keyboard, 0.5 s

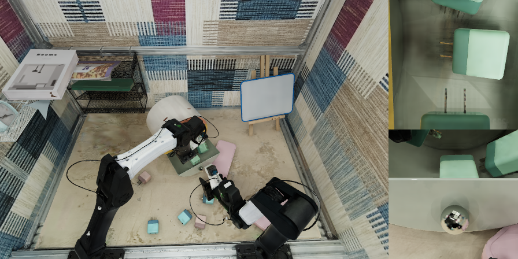R 53 830 404, -48 36 80, 86 0 52, 50. L -43 770 478, 0 96 27, 58 22 -79, 41. Camera 889, 0 78 63, 100 0 0

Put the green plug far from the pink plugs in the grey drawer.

R> x1 L> a4 f28 w4 k2 j2 x17
